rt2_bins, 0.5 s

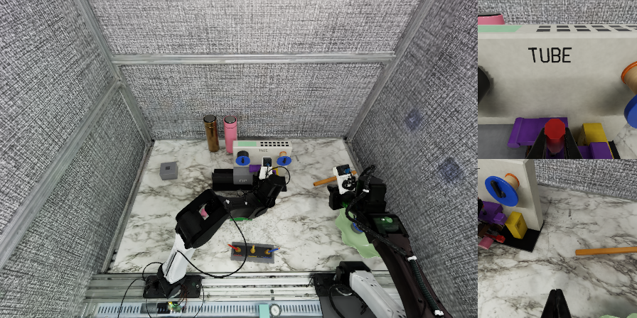R 281 -275 216, 80 19 -57, 24 -97 1, 0. L 424 -46 151, 98 -3 -21, -3 -100 0, 16. Camera -118 64 887, 63 0 -78, -1 -100 -1

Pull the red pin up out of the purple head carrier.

0 128 128 128 128 128 128 255 128 127 127 128 128 128 255
